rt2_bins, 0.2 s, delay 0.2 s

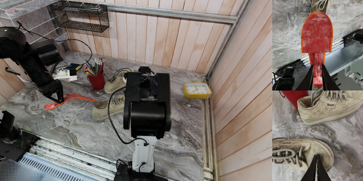R 349 -138 64, 30 56 -78, 75 -64 -17, 4. L 137 72 211, -10 -26 -96, -33 -90 28, 21. Camera -103 -319 636, 65 20 -73, 29 -96 0

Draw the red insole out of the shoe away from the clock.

0 122 134 138 121 123 179 134 127 128 132 117 166 169 255
